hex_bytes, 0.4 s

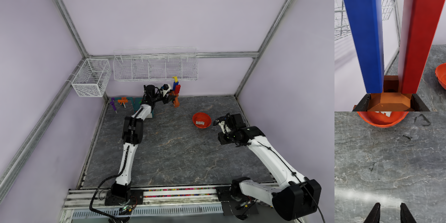R 322 728 380, -9 91 39, 98 0 21, 23. L 43 693 722, 91 9 40, 38 19 -91, 50. Camera 873, 0 78 63, 100 0 0

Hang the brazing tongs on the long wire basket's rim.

800800800800800800C227B280A80C7EC7FA803CAA
